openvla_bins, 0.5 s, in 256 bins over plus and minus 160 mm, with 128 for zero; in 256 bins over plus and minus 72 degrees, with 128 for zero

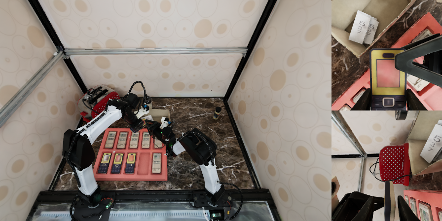R -115 79 904, -72 -54 44, -3 65 76, 37. L -166 88 880, 20 45 87, 71 54 -45, 48. Camera 885, 0 -64 -77

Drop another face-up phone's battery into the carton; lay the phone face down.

127 129 127 128 128 127 76 128 128 128 128 128 128 100
